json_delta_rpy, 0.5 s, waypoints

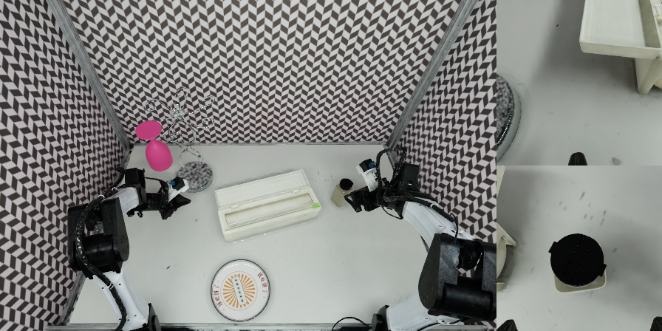R 403 -320 127, 63 29 -72, 42 -91 0, 90. L 403 255 81, 35 -75 -56, -92 -38 -6, 0. Camera -103 34 888, 64 1 -77, 0 -100 -1

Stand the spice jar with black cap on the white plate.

{"right": {"position": {"x": 0.7, "y": 3.5, "z": 3.3}, "rotation": {"roll": 0.4, "pitch": -0.3, "yaw": 1.0}}, "left": {"position": {"x": -4.4, "y": -25.5, "z": -10.0}, "rotation": {"roll": -7.4, "pitch": 1.5, "yaw": -5.4}}}
